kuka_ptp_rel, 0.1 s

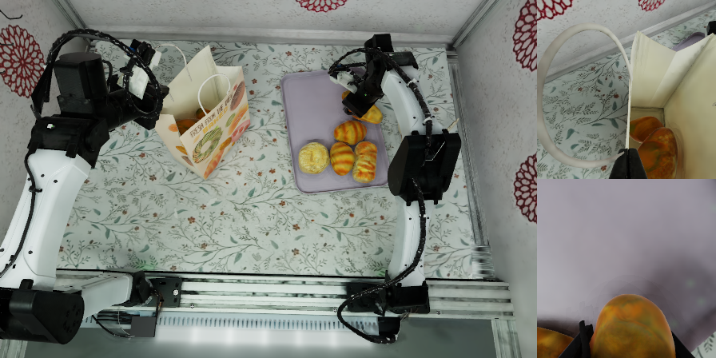R joints 4 143 127 -66 -5 -44, 521 -244 39, 17 10 -98, 76 -64 7, 49. L joints -3 82 76 -35 21 18, 401 222 275, 69 -41 -60, -52 -85 -2, 2. Camera 35 1 874, 29 0 -96, 2 -100 1

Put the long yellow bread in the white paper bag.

R: PTP_REL {A1 1.20, A2 -2.03, A3 -0.62, A4 0.17, A5 -1.04, A6 1.57}
R: GRIP(43.6)
L: GRIP(0.0)
